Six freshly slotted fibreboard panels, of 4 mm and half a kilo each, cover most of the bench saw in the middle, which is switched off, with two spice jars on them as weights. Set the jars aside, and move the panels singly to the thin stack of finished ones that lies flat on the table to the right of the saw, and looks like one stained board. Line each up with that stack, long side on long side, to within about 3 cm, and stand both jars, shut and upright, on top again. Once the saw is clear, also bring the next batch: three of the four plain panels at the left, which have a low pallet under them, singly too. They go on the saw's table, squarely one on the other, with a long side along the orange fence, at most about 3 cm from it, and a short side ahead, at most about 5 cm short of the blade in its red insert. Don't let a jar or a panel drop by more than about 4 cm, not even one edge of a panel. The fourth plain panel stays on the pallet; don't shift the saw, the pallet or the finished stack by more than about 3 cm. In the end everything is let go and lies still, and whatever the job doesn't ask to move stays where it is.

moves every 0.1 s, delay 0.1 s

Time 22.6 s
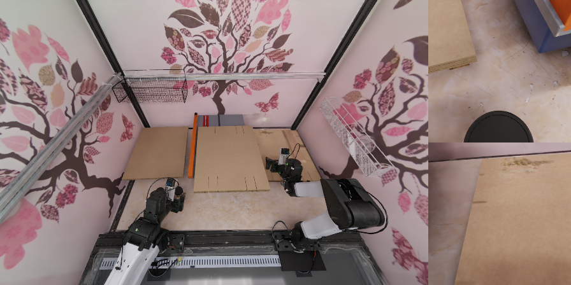C550 R586679369493538592600508504092 L451676316521562576597500474075

L499525490490502503500
L499520491491501502500
L499513493494501502500
L499507495496500501500
L500503497
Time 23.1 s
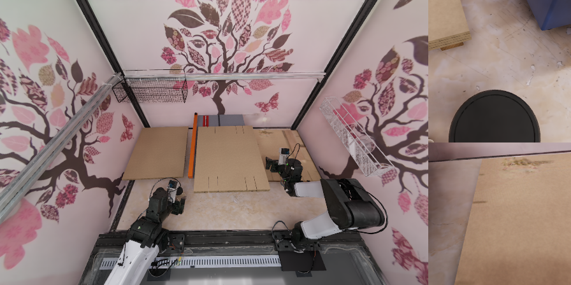C550 R586679369493538592600508504092 L451681314520568570596500473075

L500502499
hold
hold
hold
hold
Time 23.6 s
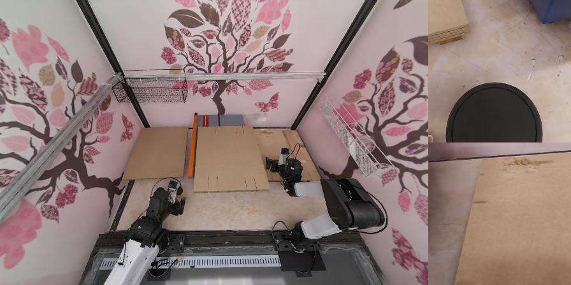C550 R586679369493538592600508504092 L450682313520570569596500473075

R500502489493496496500 L498492491498500501500
R501503478486491492500 L496486480494501502500
R507480471487489488500 L496466480497502501500
R512458469490487486500 L496448485502503499500
R510446474496487483500 L485446501506498499500
R507447477499487481500 L474452514508492499500
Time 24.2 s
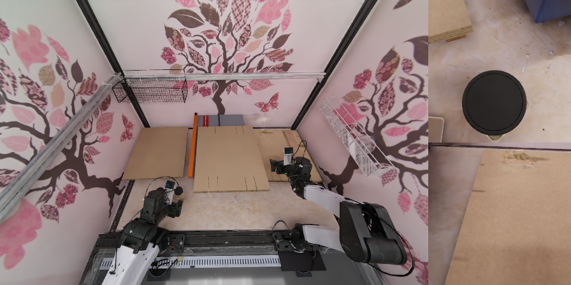C550 R590668362492545589599498510092 L449672309519571568596500473075

R499461475500486476500 L463461521506487500500
R495469474502486472500 L460465524505485501500
R486471473508484466491 L457462527507484501500
R478469474513482462491 L455458529509482502500
R469475474517480458490 L454457529509481503500
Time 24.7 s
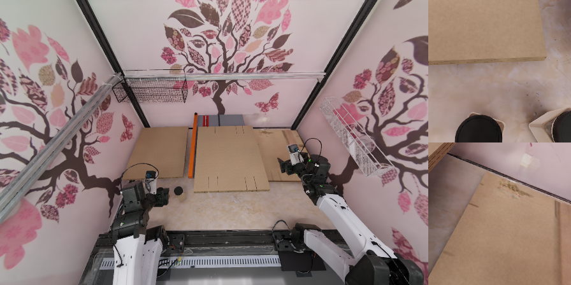C550 R589650353490539592591466524086 L431662315499571571600499502075

R466487473517480457494 L452456529509480503500
R467498473515482457492 L449457528509478503500
R470498476516483458494 L447457526509477503500
R470495476517484457491 L447457525509477504500
R470495475518485456494 L448457525508477504500
